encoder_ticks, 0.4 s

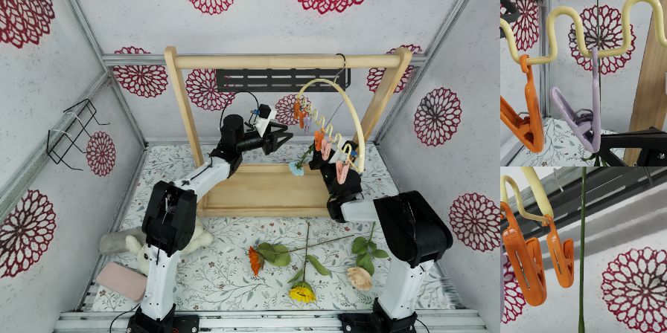R joints 13 114 51 79 -2 25, 503 -179 252, 91 25 32, 37 -84 -39, 1. L joints -24 126 102 27 48 -7, 498 -63 304, 28 -96 4, -96 -28 6, 39. Camera -59 59 798, 64 -1 -77, -1 -100 0
2200,3341,2629,2944,2030,2335,1,1775,3484,3212,2360,2599,1974,39

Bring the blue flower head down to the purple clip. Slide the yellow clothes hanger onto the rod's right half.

2209,3345,2628,2978,2040,2331,0,1777,3504,3219,2382,2611,1992,40
